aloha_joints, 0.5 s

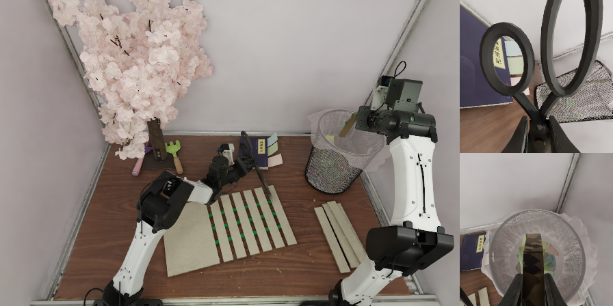R joints -12 98 120 -59 1 0, 446 -391 384, 78 -15 -60, -19 -98 0, 21. L joints -33 136 81 48 17 -64, 504 -79 100, 64 -76 -13, -24 -35 91, 22. Camera -148 24 888, 66 -1 -75, 0 -100 2
[-0.585, 2.368, 1.406, 0.836, 0.300, -1.111, 0.25, -0.204, 1.706, 2.095, -1.028, 0.010, 0.000, 0.23]

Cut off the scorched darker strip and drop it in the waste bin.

[-0.585, 2.368, 1.406, 0.836, 0.300, -1.111, 0.00, -0.204, 1.706, 2.095, -1.020, 0.011, 0.000, 0.42]
